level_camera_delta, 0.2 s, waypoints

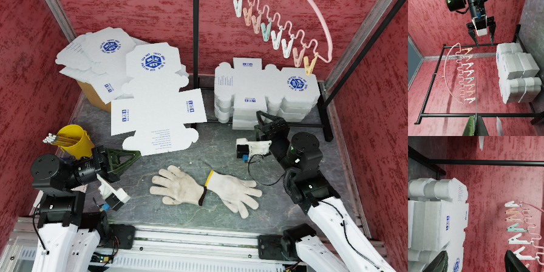R 170 577 386, -38 18 91, -7 -98 16, 53. L -168 552 263, 93 -3 36, 1 100 6, 2. Camera 853, 1 86 50, 100 -1 0

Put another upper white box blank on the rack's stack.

R481501467505468501501 L510515473494513501498
